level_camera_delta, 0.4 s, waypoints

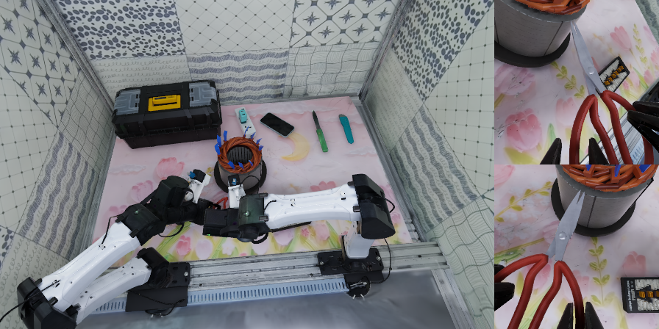R -37 757 333, -13 77 62, 97 -2 23, 8. L -114 768 342, 63 67 39, 77 -47 -43, 22. Camera 930, -2 84 54, 100 2 0

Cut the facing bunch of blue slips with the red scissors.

R499498500500500501492 L501501501500499500499
